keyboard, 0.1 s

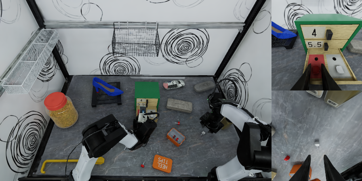R 401 791 393, 7 100 5, 59 0 -81, 34. L 44 799 483, 1 33 95, 100 1 -2, 27. Camera 861, 1 76 64, 100 -1 0

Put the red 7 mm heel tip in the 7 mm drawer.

L> a3 r6 s7 k1 q1 j1
